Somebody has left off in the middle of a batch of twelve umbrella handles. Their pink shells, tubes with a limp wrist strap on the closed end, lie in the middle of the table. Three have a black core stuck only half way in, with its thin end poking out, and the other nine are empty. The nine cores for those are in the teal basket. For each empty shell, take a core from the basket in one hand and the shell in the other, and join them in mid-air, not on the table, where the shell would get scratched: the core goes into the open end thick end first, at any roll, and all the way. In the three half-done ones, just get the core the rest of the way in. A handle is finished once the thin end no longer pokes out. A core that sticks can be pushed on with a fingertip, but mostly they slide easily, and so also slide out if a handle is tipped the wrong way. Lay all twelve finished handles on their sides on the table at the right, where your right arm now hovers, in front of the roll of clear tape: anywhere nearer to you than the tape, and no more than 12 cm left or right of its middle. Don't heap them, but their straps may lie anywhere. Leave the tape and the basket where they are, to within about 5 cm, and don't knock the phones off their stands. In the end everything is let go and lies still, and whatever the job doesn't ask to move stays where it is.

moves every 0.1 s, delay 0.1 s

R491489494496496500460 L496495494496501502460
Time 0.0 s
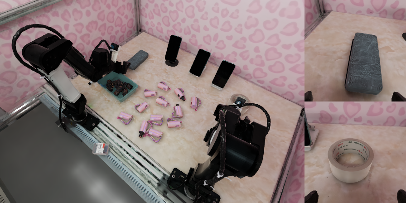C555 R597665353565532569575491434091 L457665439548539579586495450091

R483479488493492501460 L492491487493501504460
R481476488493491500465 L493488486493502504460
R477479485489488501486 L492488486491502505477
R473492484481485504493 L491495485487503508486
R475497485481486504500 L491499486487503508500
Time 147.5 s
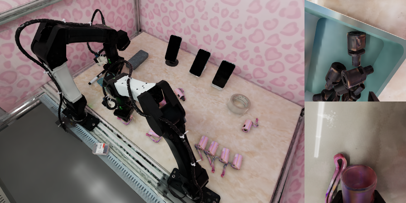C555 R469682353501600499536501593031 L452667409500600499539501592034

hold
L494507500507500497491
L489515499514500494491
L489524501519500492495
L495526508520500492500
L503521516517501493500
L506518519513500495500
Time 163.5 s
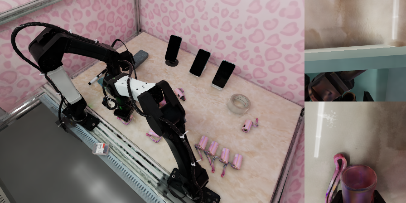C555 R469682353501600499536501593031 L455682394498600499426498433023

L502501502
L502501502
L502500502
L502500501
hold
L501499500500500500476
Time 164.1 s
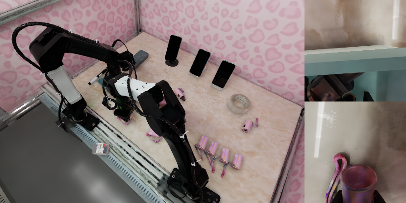C555 R469682353501600499536501593031 L455682394498600500426499433023

L500500500500500500476
L499499500499500500487
L499499499499500500487
L499499499499501500487
hold
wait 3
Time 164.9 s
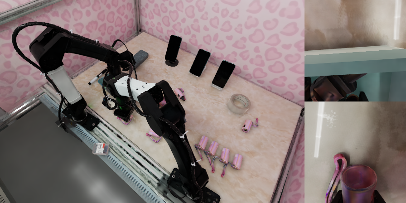C555 R469682353501600499536501593031 L456682395499600500426500433013

R500489500
R500478500
R500466501502502502490
R499455503504504504490
R501453503506508508490
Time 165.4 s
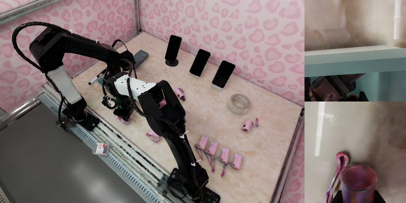C555 R469680353502600498536502593031 L456682395499600500425499433013

R502449505508512511490
R505451505509514514490
R508459505509515514490
R511469506508516514490
R511474508509516515490
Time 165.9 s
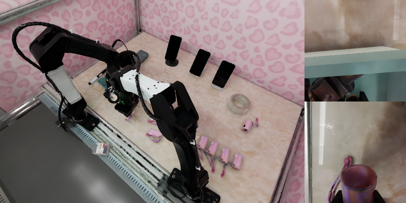C555 R473668352492600505549499587031 L456682394499600499425499434013

R510477510510515516490
R510477511511515517490
R508477514512515518490
R507478514512515518490
R506479515513514518490 L500487501
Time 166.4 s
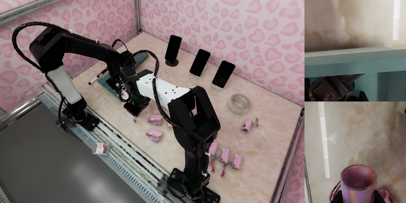C555 R481666352483598513562500578031 L456682394499600499425499433013

R506480515513514518490 L500473501
R506480516513514518490 L502460500502495498490
R506479517514513518490 L502453499503490495490
R501479517512510515490 L499466496502490496490
R501478517513510515490 L501473493501486495490
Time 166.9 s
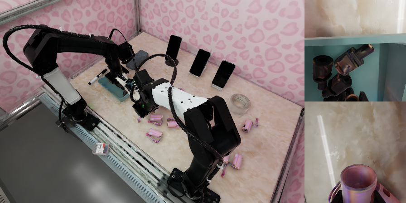C555 R488666353473593525574504567031 L458670396504600503428505431013

R502478517513510516490 L505477491500482494490
R508480515514512517490 L514476492501479490490
R510478516515513518490 L521474493502477486490
R508476518516513519490 L525478493501476485490
R507475519517512519490 L527482494500475484490
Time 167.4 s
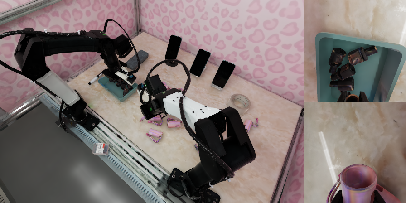C555 R494667353467587536582509556031 L461660394513599507445513417013

R508474520517512519490 L530485495499475483490
R509474520517511519490 L533485497499475481490
R509473521518511519490 L534485498499475480490
R509472520519511518490 L535486499498476479490
R510471520519510518490 L534488499497476479490
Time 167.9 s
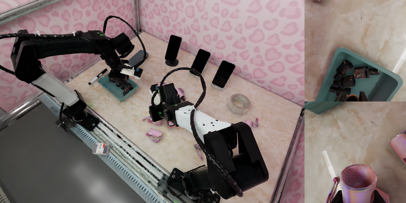C555 R502668355460576551589518542031 L470655391528595511475519405013

R512470520520510518490 L533489498496477478490
R514469521521510518490 L532490497494477478490
R514469520521509518490 L532489497493478478490
R515467521522508518490 L534488498492478477490
R517466522523508517490 L534488498492479477490
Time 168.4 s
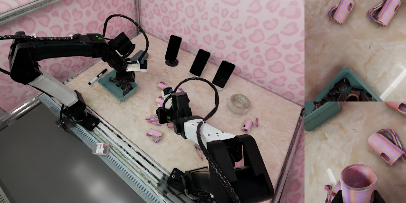C555 R510669356458564564591527532031 L478652390542590514502515401013

R519466524524508517490 L534487497491480476490
R520466525524507516490 L534485498490481476490
R511469534525506516490 L534484498489482475490
R501474540525505515490 L535483498489482475490
R495472534522503511490 L535482497488484475490
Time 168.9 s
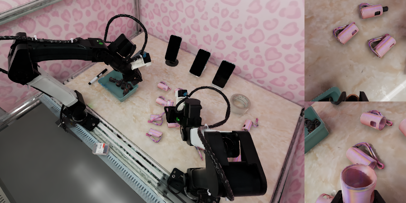C555 R519670361459548578589538524031 L487650389557581515527499404013

R495464525520502508490 L536480497487484475490
R496457518519501505490 L536480497486485474490
R496463514516500503490 L536481497485486474490
R497470510513500502490 L536482496483487475490
R497473509511500502490 L536481496483488476490
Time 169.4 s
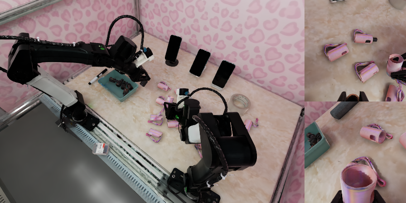C555 R518668367458538583587542525031 L497647387572568514541475412013

R498477508509500501490 L538481495482489476490
R499482506507500501490 L537481495481490476490
R500488504505500500490 L538482494481491476490
R500494503 L538481494480492476490
R500497502 L540482492480493477490
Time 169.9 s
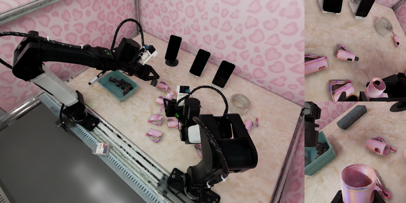C555 R518663368458530585587541528031 L508643386583555510544447428013

R500499502 L538483493481494478490
L531484494486496481490
L526487494489497483490
L522490495492498485490
L520494494494499488490
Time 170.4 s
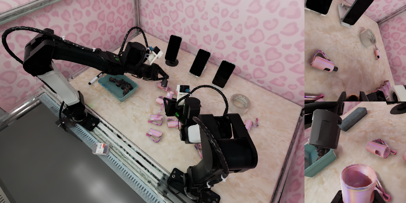C555 R518662369458529586587541529031 L518642384590543506539427444013

L516497494496499490490
L514496494497499490490
L513496495497499490490
L513497496498499491490
R500502499 L512498496498499492490
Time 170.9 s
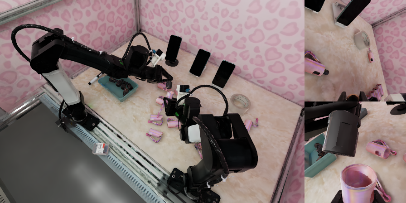C555 R518662369458529586587540529031 L522644383592538504535421450013

R500502499 L510497496499500492490
R500502499 L507495496500500493490
R500502499 L505494497500500493490
L504494496501500494490
L504495496501500494490
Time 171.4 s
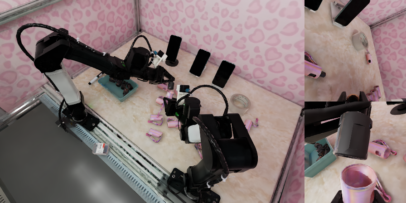C555 R518662369458529586587541529031 L524645383593536504533419452013

L503496496501500495490
L503496498501500496490
L503494500501499496490
L503494502501499497490
L501496501
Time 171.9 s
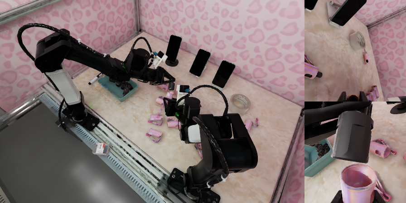C555 R518662369458529586587541529031 L525644381594533503530418451013

hold
hold
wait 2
L500506496
L501510492
L500514492
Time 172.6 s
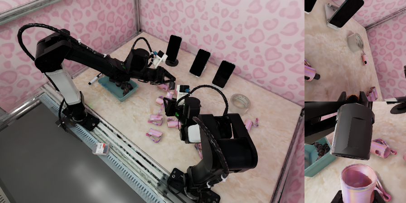C555 R518662369458530586587541529031 L525644381595532504529418451013

L499514495
L497512500
L497510502
L497511503
L497511504
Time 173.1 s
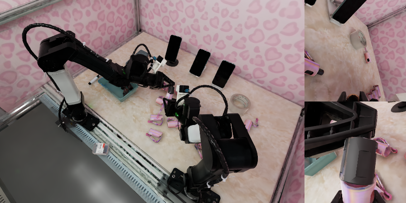C555 R517663369457530585587541529031 L525649379595531504529418451013

R501498501 L496511505502501501490
R501497501 L496511504505503502490
R501497501 L497510502511505503490
R501497501 L498507500517506503490
R501497501 L498506498523507504490
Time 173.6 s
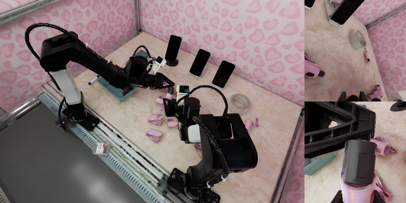C555 R517663369458531585587541528031 L525649379596529504526420446013

R500497501 L498505496526508504490
R500497501 L498506496528508505490
R500497501 L498506494529508505490
R500497501 L497506493527507506490
R499497501 L497507493523506506490
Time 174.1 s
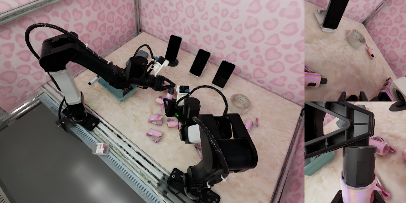C555 R518663369458531585587541528031 L525648377596527502519438424013

R498496501 L496507492520505506490
R498497501 L496507494515503505490
R499498500 L496508494511502505490
R498498500 L496508493509502505490
R498499500 L496507493507502504490
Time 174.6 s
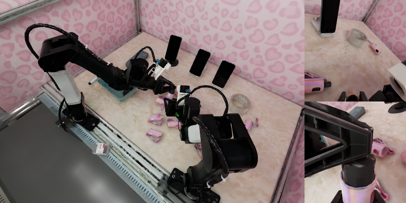C555 R518663369459530586587540527031 L526648375596528503516455412013

R497500499 L496507495505502504490
R497500499 L496506496503502504490
R498501499 L496504497502502503490
R498501499 L496504497502501503490
R498501499 L496504497501501503490
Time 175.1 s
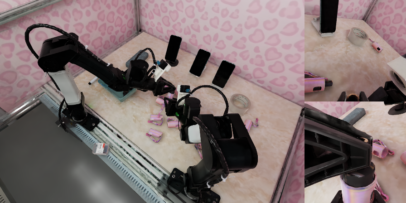C555 R518662369459529586587540528031 L526649374596529504516458411013

R498501499 L497504498501501503490
L498502499
hold
hold
R501502500
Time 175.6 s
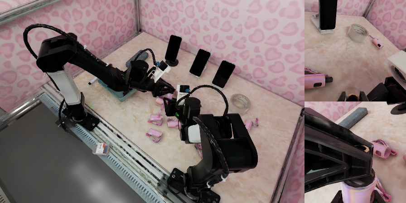C555 R518662369457529586587541529031 L525650373595532503516460410013

R501502500
R501502500 L500499502
R501502500 L500499501
R501502500 L500499501
R501502500
R501502500 L501498501
L501498501
L501498501
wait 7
L501498500500500499516
L500498501500500499516
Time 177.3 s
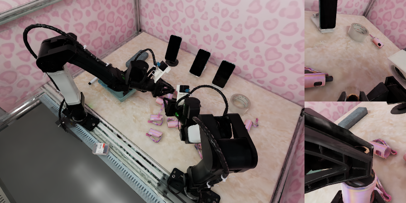C555 R517662369458529586587540529031 L525650373595532503516460410014

L493489503500500499514
L487480505
R509500488498501499490 L476477506498499502500
R517499475497503498490 L467481506497498505500
R519499472497503498490 L470495502496499508500
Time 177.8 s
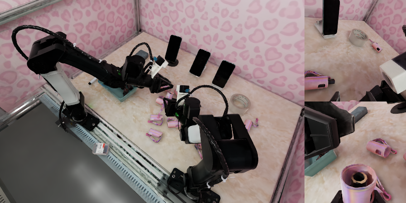C555 R519661367458530586587540528031 L520640375595529506518460410028

R526502472493506496490 L470512499493499512500
R531508474489507494490 L471524499491498515500
R534512472485509493490 L470527499490497516500
R537516470482510493490 L469524499490496515500
R537521469478511492490 L469522500489494515500
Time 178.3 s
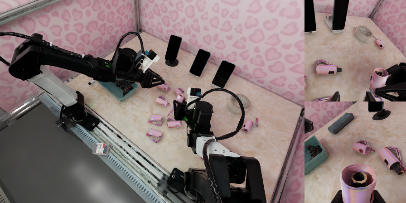C555 R530656359469533589592535518031 L511640376592538508525458413028

R532521475480510494490 L473522500490495514500
R533514476480510493490 L472524501490494515500
R536511476479512493490 L471523502489492516500
R530508479482510494490 L477518502491493513500
R532507478481510494490 L476515503491492512500
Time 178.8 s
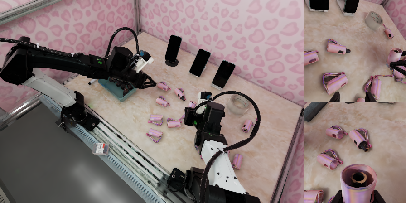C555 R543659351486553584596529498031 L501644376585552509537454420028

R535509474479511494490 L476512504491491512500
R529507478483509495490 L481507504492493510500
R530506477481509495490 L480505504492492510500
R532508474478509496490 L478507504491491511500
R526506479482507497490 L481507503492493509500
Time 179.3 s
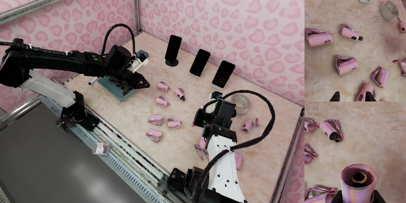C555 R556659344500570571596520479031 L493648377576565511551452428028

R530504477481508497490 L479508503492492510500
R531505473479508498490 L478509503491491511500
R525504478482506499490 L482506502492492509500
R529503475481507500490 L480506503492492510500
R529504472479506501490 L478507503491491511500
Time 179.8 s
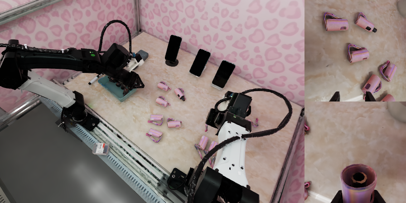C555 R568659338511583555593511465031 L486651378567573511562453437028

R525503476481505502490 L480506502492492509500
R528502474484506501490 L480506501492492509500
R528502472486505501490 L479507500492492510500
R531501471487506501490 L480506501492492510500
R535502472487505501490 L480506502492492509500
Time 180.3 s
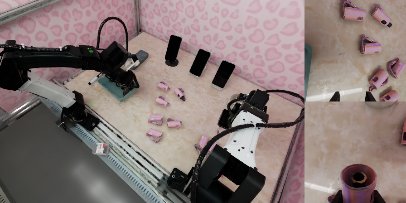C555 R580659332515590540590505456031 L480652379559580510571455446028

R534503472488504503490 L479507501491492510500
R535504471488504504490 L478509501491491510500
R522503478491502503490 L484506499492494508500
R516514481489500505490 L483507498492494508500
R513525482487500508490 L481508498491493509500
